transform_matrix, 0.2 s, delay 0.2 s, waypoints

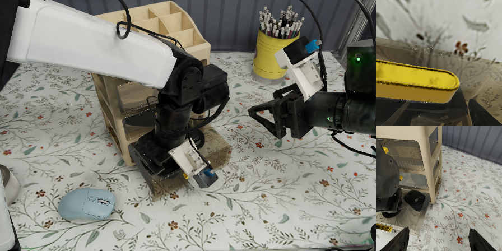R 246 -138 175, 67 59 -44, 65 -76 -3, 72. L 216 60 46, 12 13 -98, -67 74 2, 67. Camera -133 30 497, 71 -3 -70, -4 -100 1
right matrix: 0.357 0.646 0.675 0.246 0.265 -0.763 0.590 -0.138 0.896 -0.032 -0.443 0.175; gripper: 0.072
left matrix: -0.729 -0.674 0.119 0.216 -0.661 0.738 0.134 0.060 -0.178 0.018 -0.984 0.046; gripper: 0.067

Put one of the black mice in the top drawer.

right matrix: 0.357 0.646 0.674 0.246 0.265 -0.762 0.590 -0.139 0.896 -0.032 -0.444 0.176
left matrix: -0.692 -0.710 0.128 0.218 -0.689 0.703 0.173 0.060 -0.213 0.031 -0.977 0.036; gripper: 0.066
